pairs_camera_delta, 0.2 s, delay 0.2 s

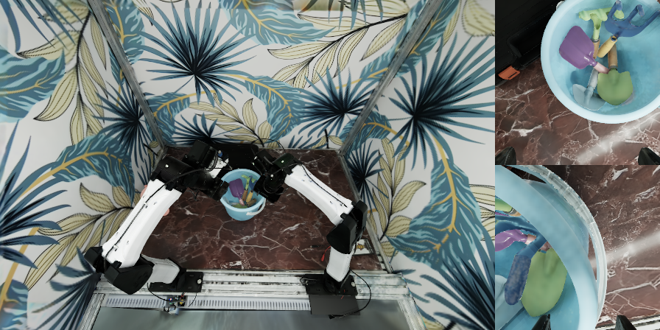R 66 131 775, -19 54 82, 83 53 -15, 45. L -118 72 679, 22 23 95, 83 47 -30, 88. Camera 886, 3 -62 -78

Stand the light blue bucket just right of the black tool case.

R: position x=-11 y=+19 z=+35 rotation rx=+1.2 ry=-0.8 rz=+0.6 grip=-2 | L: position x=+0 y=+0 z=+0 rotation rx=+0.0 ry=+0.1 rz=+0.0 grip=+1
